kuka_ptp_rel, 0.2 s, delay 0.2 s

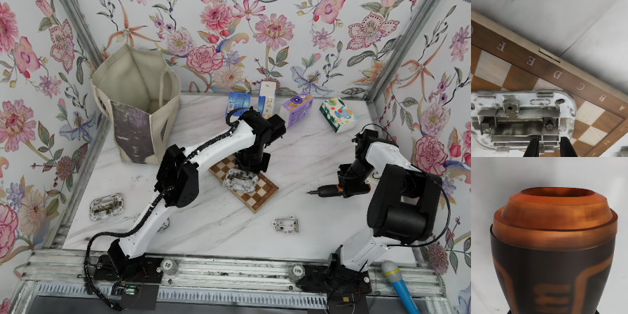R joints -14 97 61 -55 0 67, 276 -370 43, 0 0 -100, -99 -15 0, 39. L joints -49 140 134 -85 1 -35, 308 -50 79, -1 1 -100, -23 -97 0, 18. Camera -150 -14 859, 55 2 -83, 4 -100 0

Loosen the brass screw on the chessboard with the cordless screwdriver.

R: PTP_REL {A1 0.01, A2 -0.04, A3 -0.14, A4 -0.03, A5 0.00, A6 0.00}
R: GRIP(0.0)
L: GRIP(19.2)
